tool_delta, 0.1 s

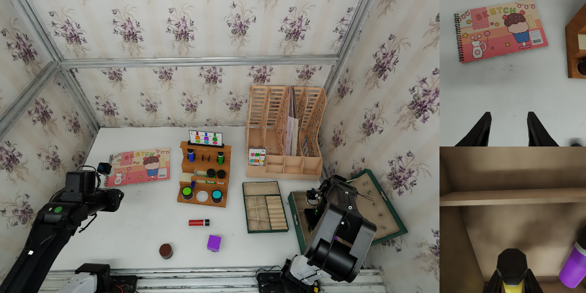R 345 830 304, -1 99 -11, 100 1 1, 21. L -364 696 373, 5 77 63, 100 -1 -7, 39. Camera 873, 0 76 65, 100 0 0

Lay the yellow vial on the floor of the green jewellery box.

R506503503500502500479 L500500500500500500499
